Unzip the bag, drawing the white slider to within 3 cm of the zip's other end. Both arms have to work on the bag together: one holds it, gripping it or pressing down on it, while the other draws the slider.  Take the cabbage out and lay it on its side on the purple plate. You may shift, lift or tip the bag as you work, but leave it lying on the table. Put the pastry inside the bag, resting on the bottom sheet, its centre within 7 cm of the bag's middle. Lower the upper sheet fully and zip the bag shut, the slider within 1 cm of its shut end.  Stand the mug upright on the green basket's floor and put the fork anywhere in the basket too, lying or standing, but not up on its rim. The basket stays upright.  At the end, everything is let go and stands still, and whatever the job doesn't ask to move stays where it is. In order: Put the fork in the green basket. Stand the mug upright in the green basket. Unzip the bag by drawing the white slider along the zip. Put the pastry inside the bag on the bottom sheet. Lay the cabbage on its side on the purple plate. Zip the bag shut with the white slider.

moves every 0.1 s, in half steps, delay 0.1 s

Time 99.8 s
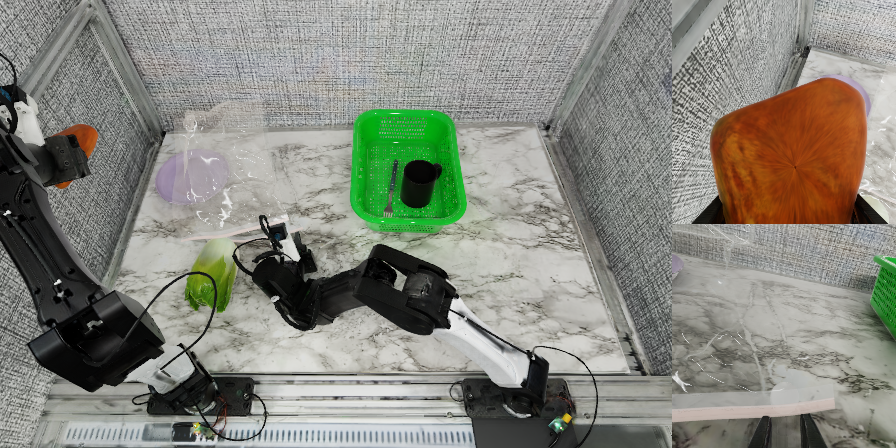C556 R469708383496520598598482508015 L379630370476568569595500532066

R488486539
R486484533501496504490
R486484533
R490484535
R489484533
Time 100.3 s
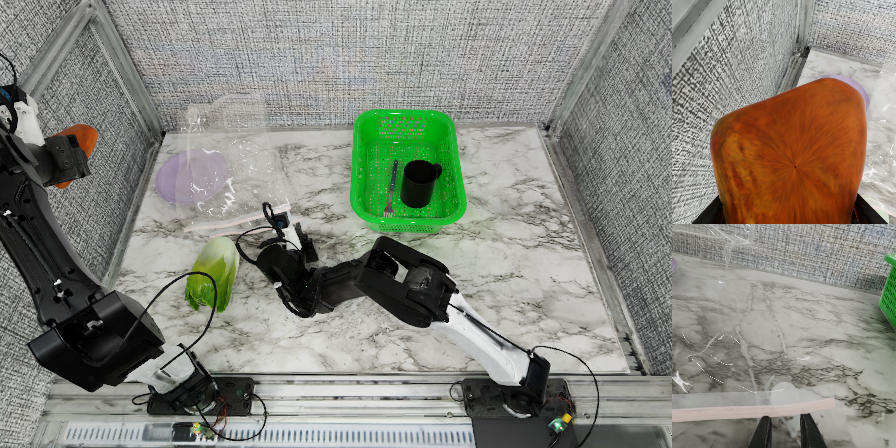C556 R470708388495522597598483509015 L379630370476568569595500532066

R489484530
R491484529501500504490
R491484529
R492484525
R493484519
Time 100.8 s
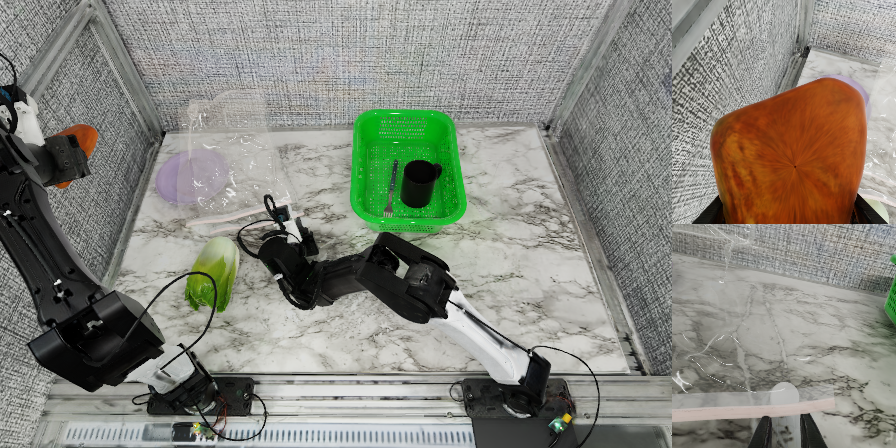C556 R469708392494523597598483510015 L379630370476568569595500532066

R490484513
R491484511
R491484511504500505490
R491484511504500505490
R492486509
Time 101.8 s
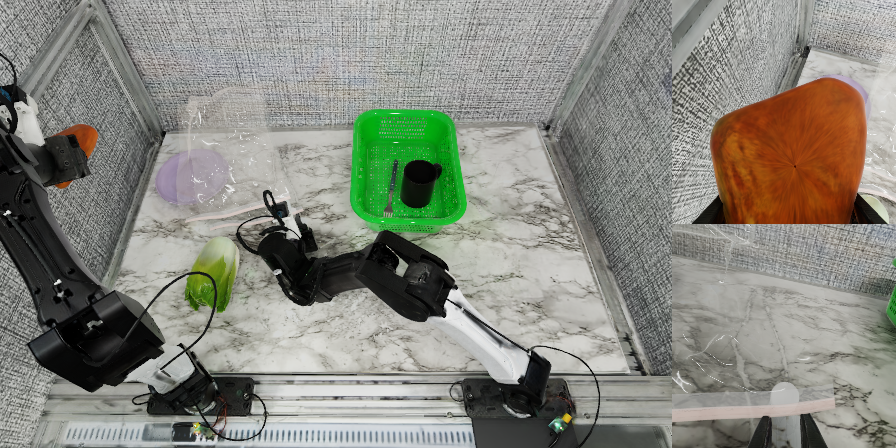C556 R469707394494522597598483510015 L379630370476568569595500532066

R497492500
R498492501
R498494501
R500496500 L500500500500500500505
hold
hold
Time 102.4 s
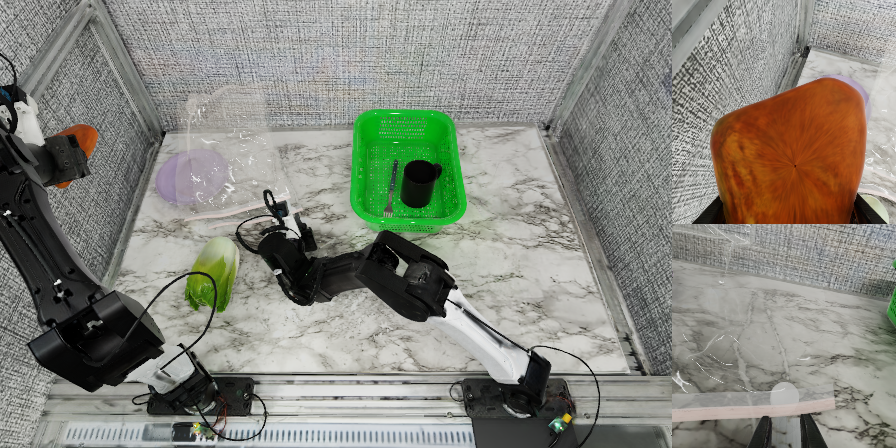C556 R468707394494521597598484510015 L379630370476568569595500532065

hold
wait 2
R527500503493498501490 L526514491499502498500
R551502507483498502490 L551528483500506500500
R574502510476496502490 L572540473500508500500
R557486509481498503490 L557524480503506500500
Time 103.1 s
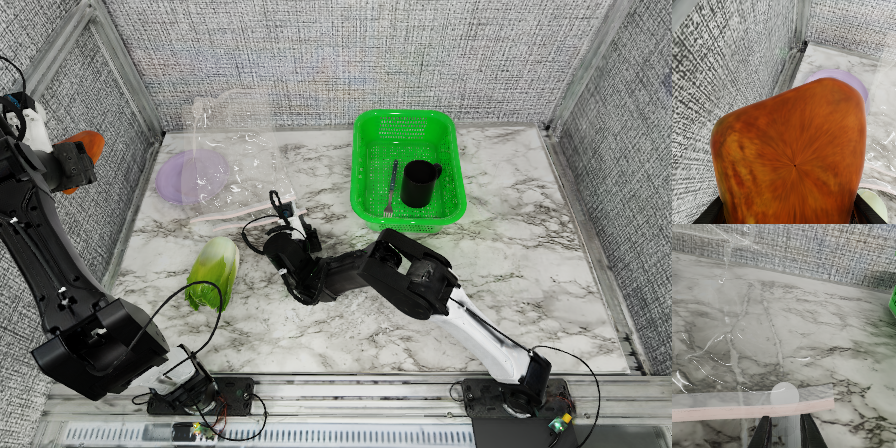C556 R472709394493526596598485512015 L384633367477569569595500531065

R558488506480496504490 L552520484503506500500
R555494500477492504490 L552528487503504500500
R568502497471490503490 L568546484499508498500
R549494495480492504490 L549532487
R545492491480494507490 L546524487502504499500
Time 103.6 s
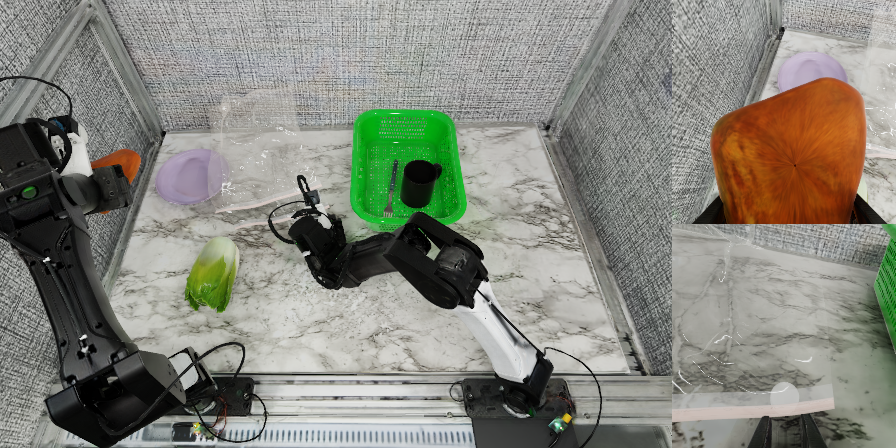C556 R486709397491538592598487515015 L397639362482568571597501524065

R539498477478494505490 L551530486502502499500
R547504465474492504490 L570546480499506498500
R532500470480494504490 L549532484
R523500456480496504490 L544528484502500499500
R516504442480498504490 L547534484500500500500
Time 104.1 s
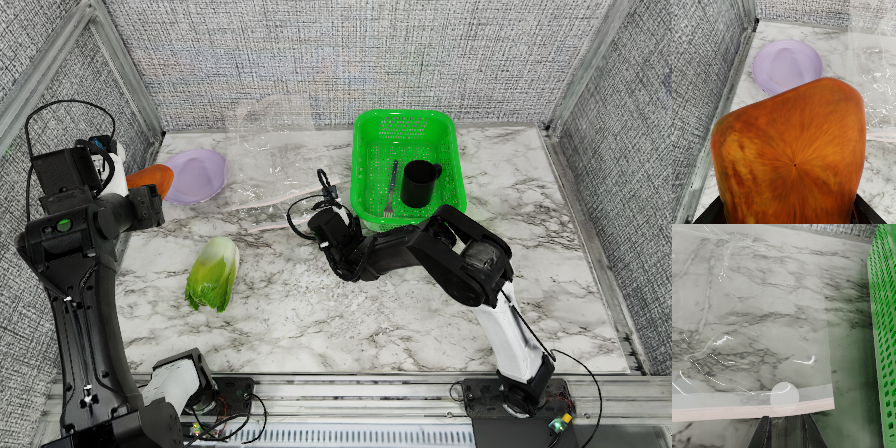C556 R494709395487549586598491519015 L410644358487567573598501518065

R518510419479498503490 L563548478497504497500
R514506436483498502490 L544534484
R509506434481498503490 L539530485499498498500
R512508431480498501490 L547536484500498500500
R519512421477500501490 L563548478497502500500
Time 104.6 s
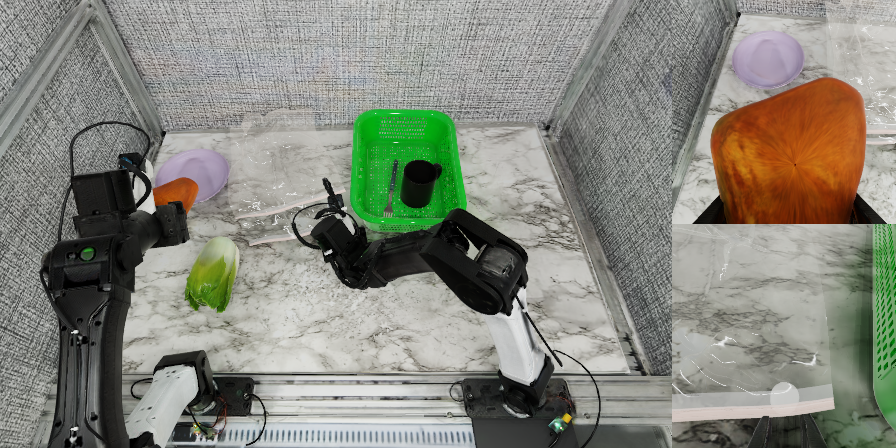C556 R496711385486557581598495521015 L421650354491567574599501511065

R515506435482500500490 L540536482
R516508439480500498490 L533530483500492500500
R520512441477500498490 L537536482500492500500
R528516431473500497490 L557550477497496500500
R522512442479498497490 L534536484498492501500
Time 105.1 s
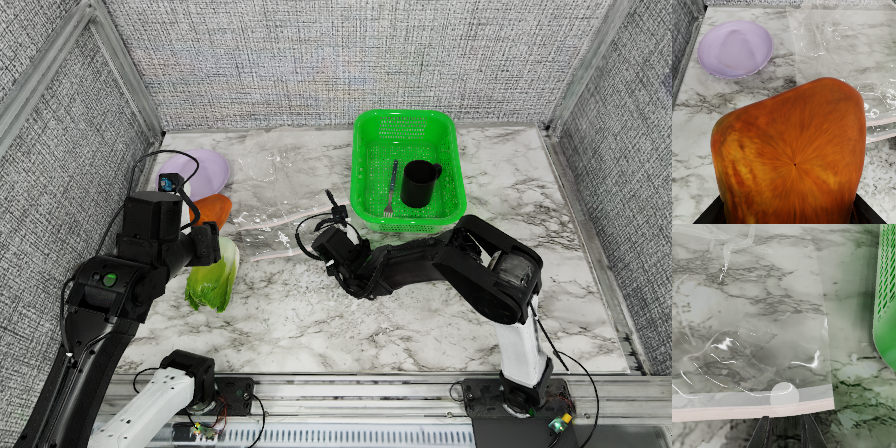C556 R498713375485566574597498522015 L435657350498567574600500502065

R516510457482498497490 L528536487498488501500
R515508471483500496490 L530540485500488503500
R515508477482500494490 L548554480500494503500
R511504482483500496490 L548562488500494503500
R505500485483500496490 L540566500500492503500
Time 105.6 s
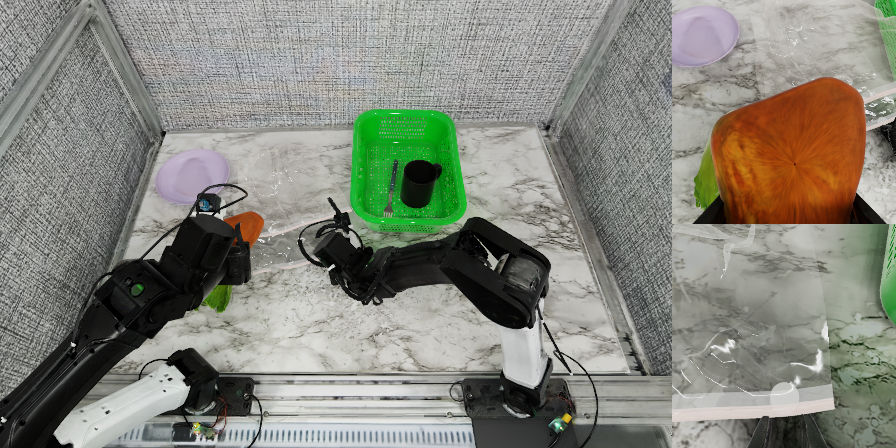C556 R499715369485574566597499524015 L450666345505568573600499494065

R505502488483500496490 L539566509503492503500
R507502489488502495490 L540568513504496502500
R508502491490502495490 L543568519506500500500
R511504491493502495490 L538570523507500499500
R512504490493502495490 L535572528507500499500
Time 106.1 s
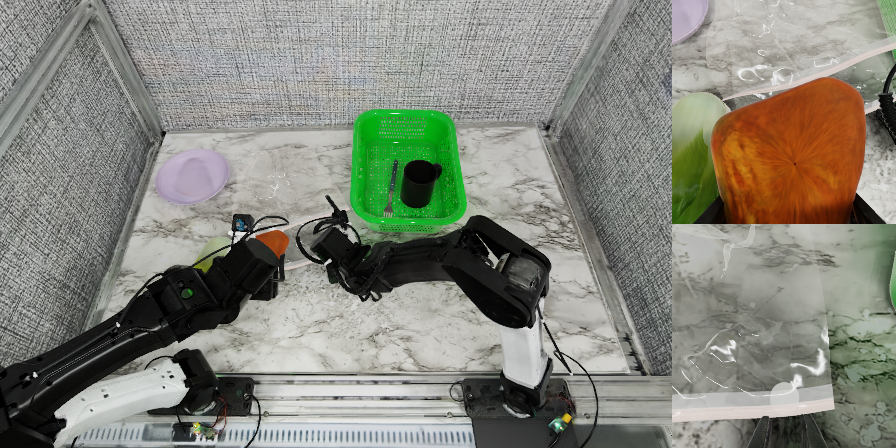C556 R499715369484576563597500524015 L458680345504569572600501493065

R512506490495502497490 L530574532507500499500
R512506490495502497490 L524568532507500499500
R512506490495502497490 L518568537507500496500
R511506491495502497490 L513568539507500496500
R509504492496500495490 L508566538506500498500
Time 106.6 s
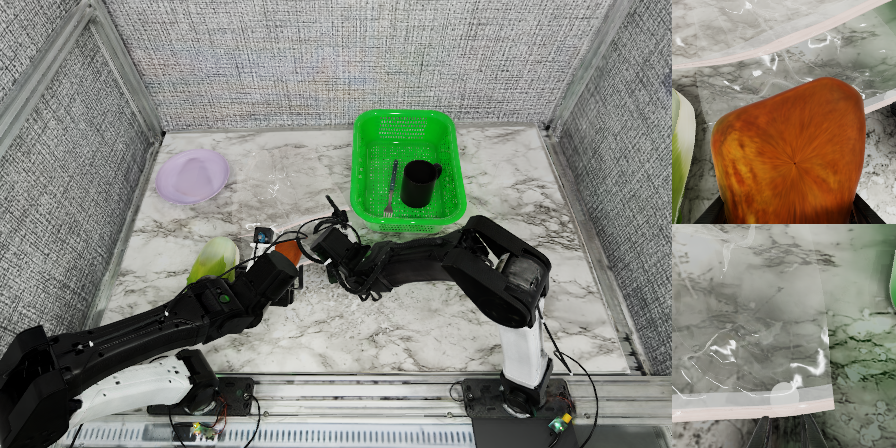C556 R499715369485577562597500524015 L462696350504569572600502492064

R509504492 L511558541506504498500
R508504493 L513548546506504498500
R506504495 L514544551506504498500
R505506496 L514542551506504498500
R505506496 L512526532506506498500
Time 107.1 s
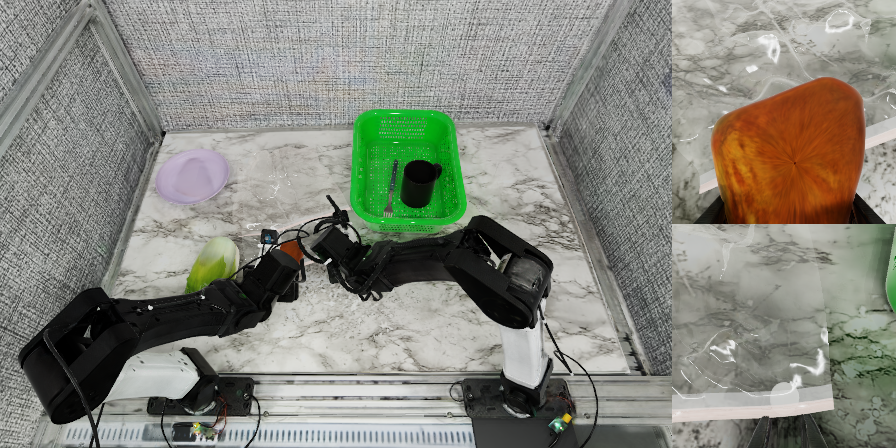C556 R499714369485577562597500524015 L463710359503569572600502494064

R505506496 L509510516504506499500
R503506497 L505500493507506499523
R503506497 L498504476510504502523
R503506497 L491504455514502504514
R503504497 L488500449517498504500
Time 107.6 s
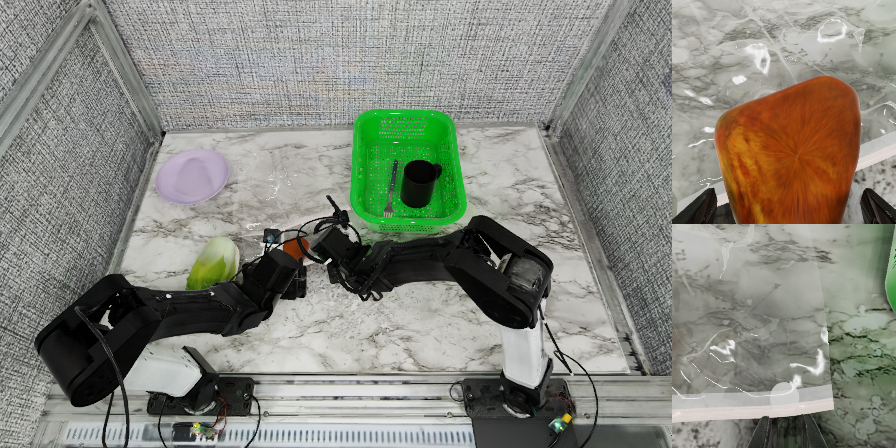C556 R499715368485577562597500524015 L464710359508566575600499491086

R503504497 L486496456518494503500
R503504497 L482498476513490502500
R502504499 L477500480511490504500
R502504499 L477502480511490504500
R502504499 L481502474511492504500
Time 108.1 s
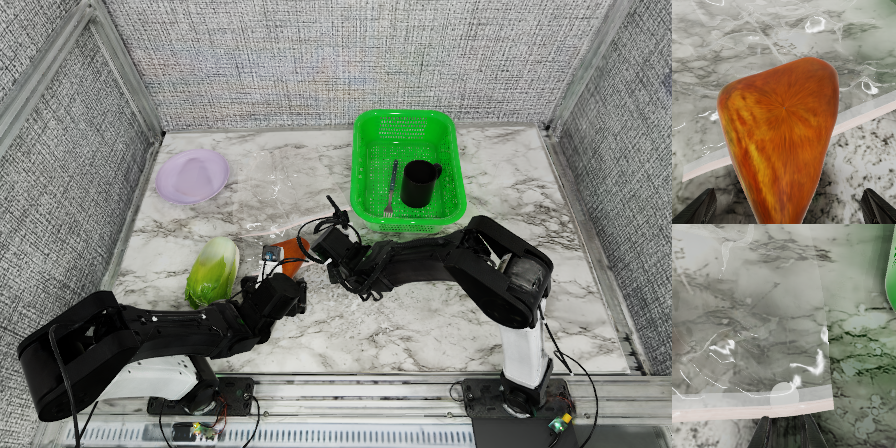C556 R499715368485577562597499524015 L465709352510558581599499489086

L480504477510492505500
L477502480510492505500
L476504481508492506500
L476504481508492506500
L476508484505492506500
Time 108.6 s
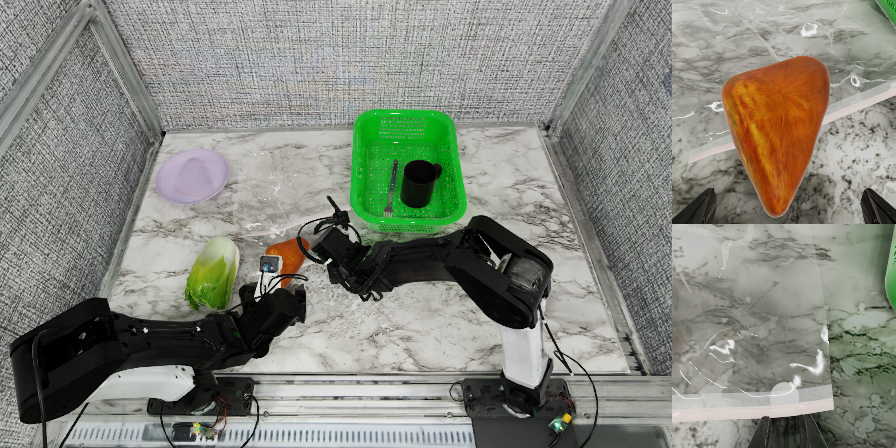C556 R499715368486578561597499524015 L465708348511553584599498489086

L474512488502492509500
L474512491501492510500
L476514494499494511500
L478514493499494511500
L478514493499494511500
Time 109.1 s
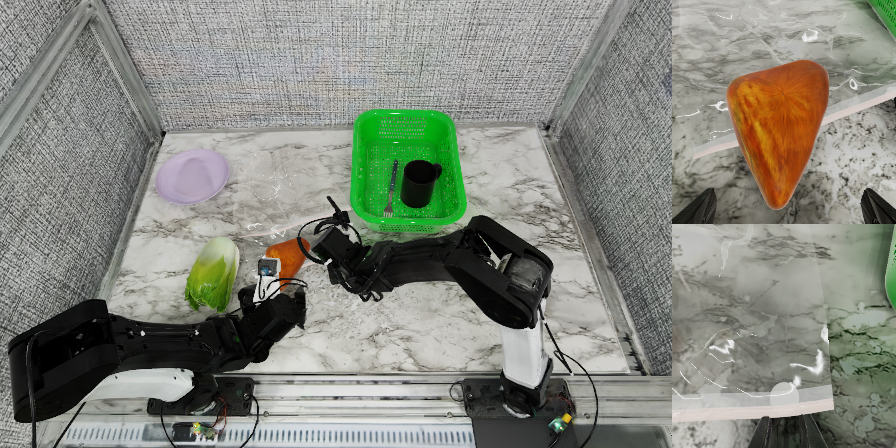C556 R500715368486578561597499524015 L465707347510551585599497490086

L478514493499496511500
L479514494498496510500
L483512496499498508500
L490506498
L497502500
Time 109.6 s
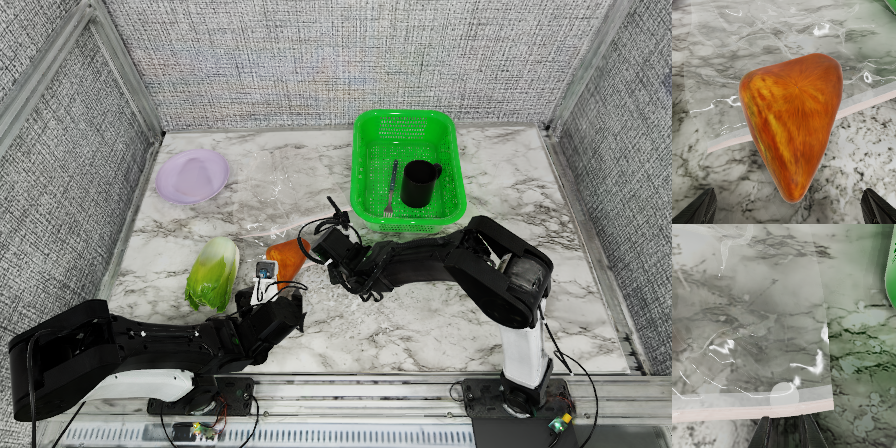C556 R500715368486578561597499524015 L462709347506552585600501492086

hold
hold
hold
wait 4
L505500503502500499495
L508502503506500498495
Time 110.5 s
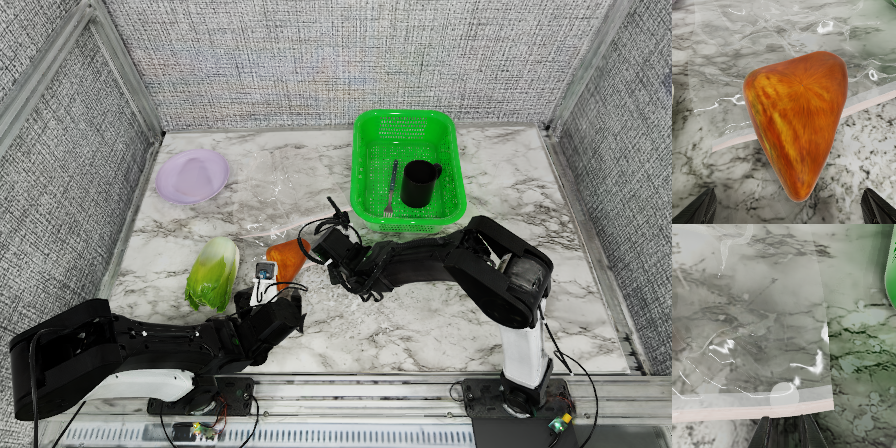C556 R500715368486578561597499524015 L462709347506552585600502492086

L511502507509498498490
L512498508512498495490
L511494519515498493490
L509490529518498493490
L508488546518498493490
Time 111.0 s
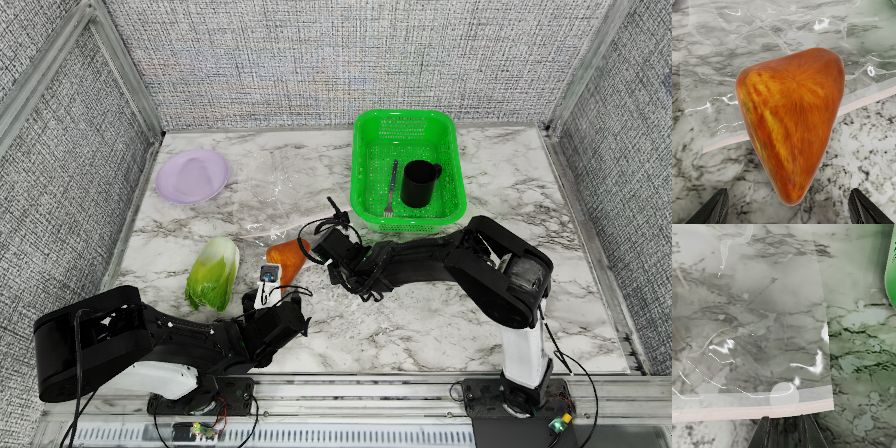C556 R500715368486578561597499524015 L463712348505549587600504492067

L508482562522498492490
L511476572523500490490
L521474574524506488490
L528468579527510485490
L535462584528512484490
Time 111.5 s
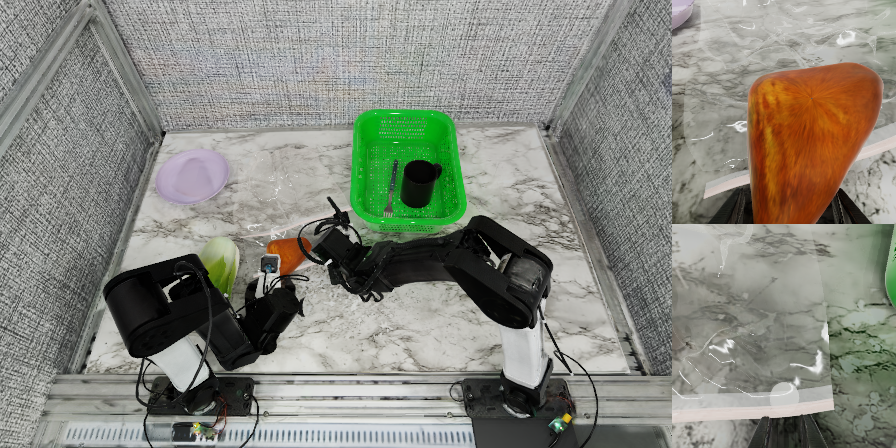C556 R500715368486578561597499524015 L460715359499543590600508497049

L540458587528512484490
L540456587528512484490
R495498497 L531456589530508485490
R487500488497494503490 L520456591531504487490
R479502479494488502490 L510458570526500488506
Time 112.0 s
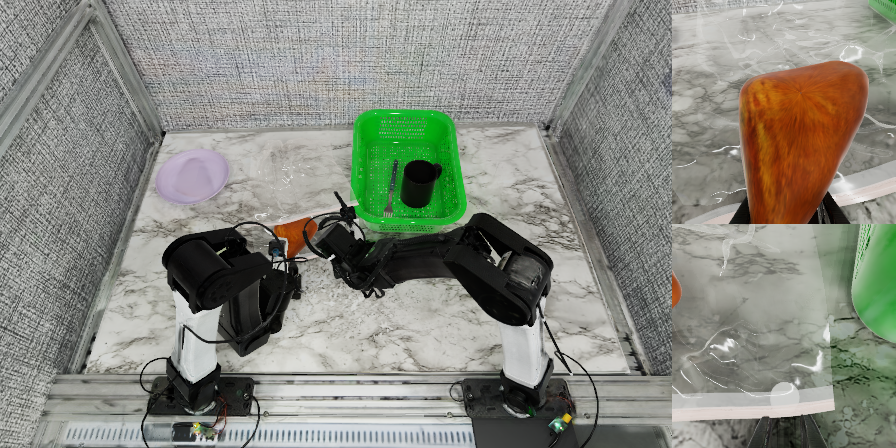C556 R504714373492575566599497516015 L465715372506535594599505491031

R477504473491486502490 L503460550522498489510
R473508468489482502490 L502462533518498490507
R471506469489482502490 L504466526515498493500
R493498495 L503480513509502495500
R507498505 L502488509506502498500
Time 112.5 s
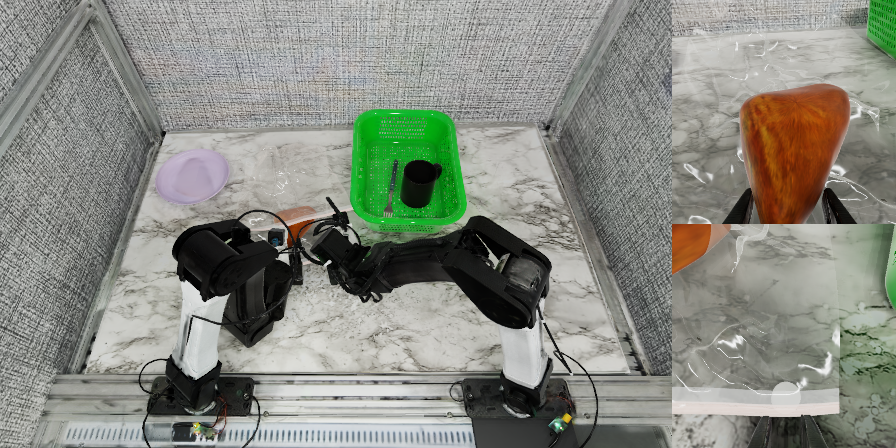C556 R499715368486577562597498524015 L465711377506528596600502493040

R509496508 L500486479499502498500
R509496508500506503490 L501488446490502498500
R509496508500506503490 L497482423483502499500
R508496506501506502490 L495482415479500500500
R508496506501506502490 L486480422469496503510
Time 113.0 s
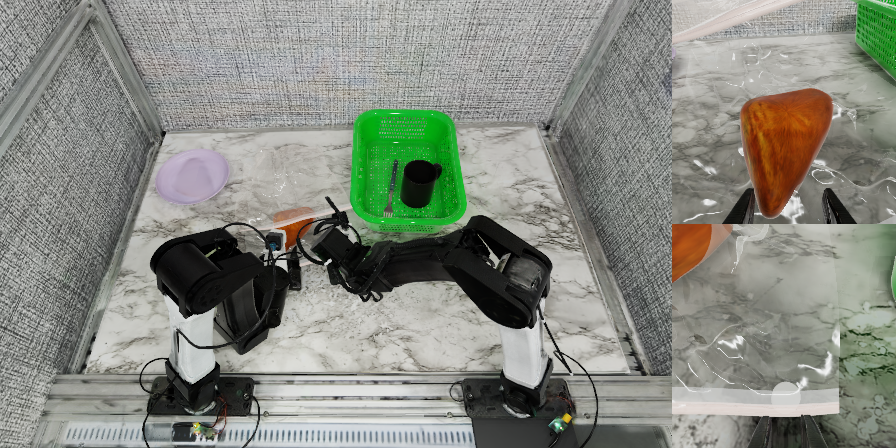C556 R499715368485578561597499525015 L467703369510527596600499490040

R507496505 L478488424457494508510
R507496505503506500507 L470488425446492514515
R505496503 L469496424437494522510
R504498502 L468516435441496527506
R503498503503502500514 L454504431438498526511
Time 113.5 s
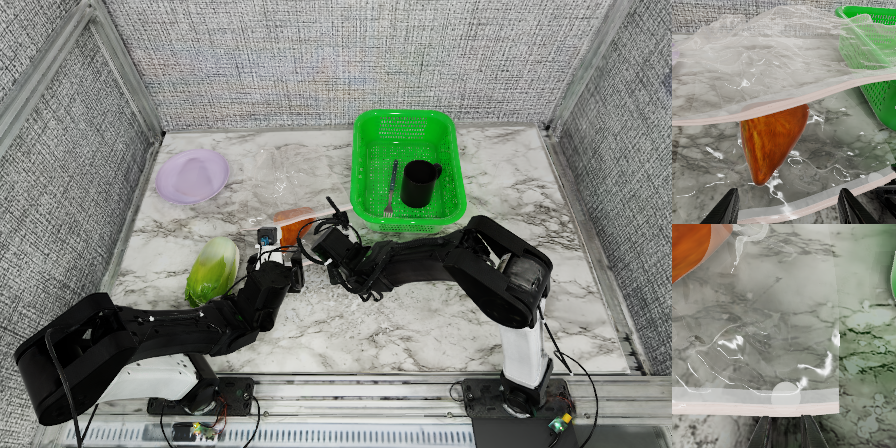C556 R499715368485578560597499525015 L468691361511540591599494491059

R503498503504502499508 L445496429436500523510
R504496505508502501506 L426500435433502523511
R495492507515500505500 L408508439430504523507
R498492510514502504500 L425524446443506520500
R498492510517502504500 L430524449448514516506
